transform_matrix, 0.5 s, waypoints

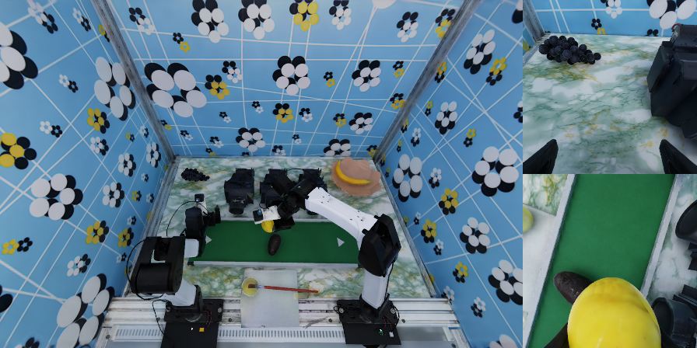R 273 27 144, -5 41 -91, 96 27 7, 54. L 380 313 74, 90 2 -44, 4 -100 2, 93. Camera -105 70 923, 62 0 -78, 1 -100 0
right matrix: -0.275 0.960 -0.049 0.273 0.871 0.271 0.409 0.027 0.406 0.070 -0.911 0.144; gripper: 0.054
left matrix: 0.437 0.037 0.899 0.380 0.035 -0.999 0.024 0.313 0.899 0.021 -0.438 0.074; gripper: 0.093

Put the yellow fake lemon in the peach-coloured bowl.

right matrix: 0.042 0.949 0.313 0.346 0.881 -0.183 0.436 -0.176 0.471 0.258 -0.844 0.162; gripper: 0.014
left matrix: 0.436 0.037 0.899 0.380 0.035 -0.999 0.024 0.313 0.899 0.021 -0.437 0.074
